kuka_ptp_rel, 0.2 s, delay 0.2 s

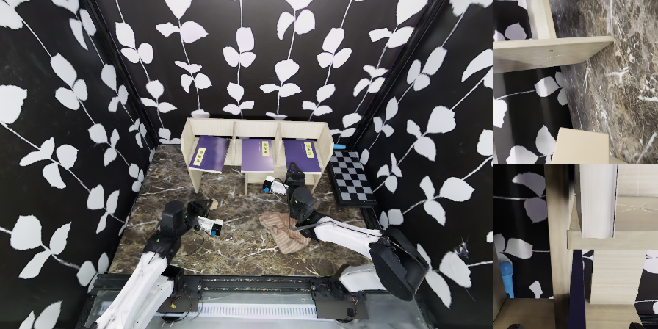R joints 41 81 37 44 41 -90, 376 -134 253, 100 -3 -1, 1 0 100, 67. L joints -13 39 22 -9 20 99, 257 191 171, 75 -51 -42, -36 22 -91, 31. Camera -113 52 893, 63 -1 -78, 1 -100 2

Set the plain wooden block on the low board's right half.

R: PTP_REL {A1 3.05, A2 -5.38, A3 -2.91, A4 -2.83, A5 3.85, A6 -0.11}
R: GRIP(70.4)
L: PTP_REL {A1 -6.84, A2 5.52, A3 0.46, A4 7.41, A5 -5.52, A6 -1.97}
L: GRIP(0.0)
